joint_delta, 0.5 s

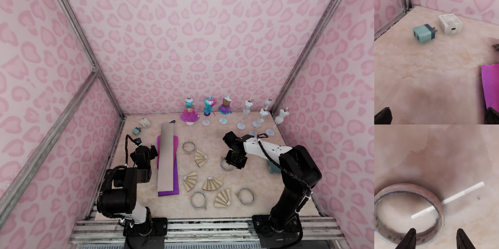R joints 28 103 67 -52 3 59, 288 -164 34, 4 -4 -100, -52 -85 1, 39. L joints 2 90 24 38 -13 -11, 385 358 74, 84 26 -47, 34 -94 8, 93. Camera -105 90 878, 64 1 -77, -2 -100 -2

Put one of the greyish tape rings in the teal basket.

R496513476538500495499
